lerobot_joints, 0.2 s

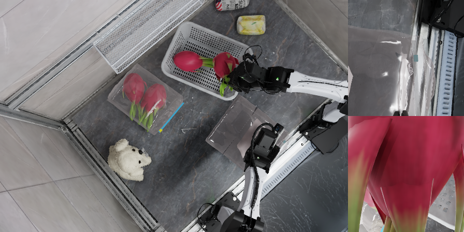R joints 32 100 83 -36 0 94, 398 -58 180, 51 32 -80, -72 -34 -60, 18. L joints -64 84 52 -30 25 4, 82 -36 115, -21 -57 -79, -92 -15 35, 2. Camera 305 304 1351, 11 -9 -99, -65 -76 0
{"right_j1.pos": 32.3, "right_j2.pos": 100.5, "right_j3.pos": 83.3, "right_j4.pos": -35.5, "right_j5.pos": -0.1, "right_j6.pos": 93.7, "right_grip.pos": 20, "left_j1.pos": -64.4, "left_j2.pos": 83.9, "left_j3.pos": 52.0, "left_j4.pos": -29.9, "left_j5.pos": 25.2, "left_j6.pos": 3.9, "left_grip.pos": 2}

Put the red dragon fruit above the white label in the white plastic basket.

{"right_j1.pos": 30.5, "right_j2.pos": 103.0, "right_j3.pos": 81.1, "right_j4.pos": -32.1, "right_j5.pos": -4.1, "right_j6.pos": 96.0, "right_grip.pos": 12, "left_j1.pos": -68.4, "left_j2.pos": 91.2, "left_j3.pos": 58.2, "left_j4.pos": -24.5, "left_j5.pos": 18.3, "left_j6.pos": 2.9, "left_grip.pos": 0}
